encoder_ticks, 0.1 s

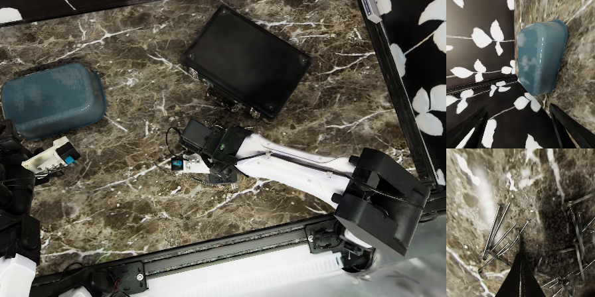R joints 49 108 68 -43 -4 -32, 223 -20 14, 2 14 -99, 99 -14 0, 2. L joints 15 61 28 7 7 95, 341 370 155, 89 10 -45, -44 -4 -90, 92. Camera 126 -9 747, 19 -5 -98, -20 -98 1
2610,3279,2827,1556,2004,1682,2,2223,2745,2367,2130,2132,3124,92

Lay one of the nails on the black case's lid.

2609,3280,2834,1541,2006,1683,0,2223,2745,2367,2130,2132,3124,92
